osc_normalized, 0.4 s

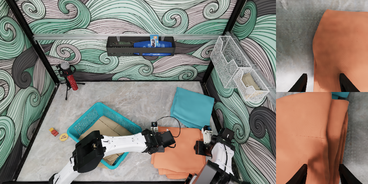R 199 -398 47, 39 7 -92, -10 -99 -12, 56. L 222 -154 43, 42 -15 -90, -9 -99 13, 56. Camera -125 -63 890, 65 0 -76, 0 -100 0

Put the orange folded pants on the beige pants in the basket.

[0.012, -0.010, 0.008, -0.009, -0.014, -0.001, -0.19, 0.002, 0.000, -0.002, 0.000, 0.000, 0.000, -0.19]
